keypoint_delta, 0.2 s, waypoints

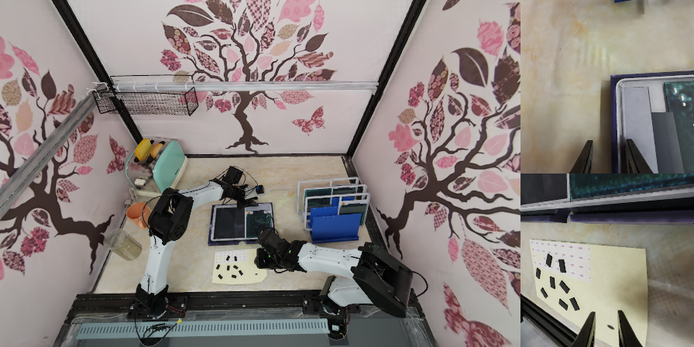R -15 855 267, -51 85 14, 86 50 10, 20. L -31 854 541, 66 74 14, 4 15 -99, 29. Camera 892, -1 77 64, 100 1 0

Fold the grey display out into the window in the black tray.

R498514497504502502496498501 L501471499497502512496502503
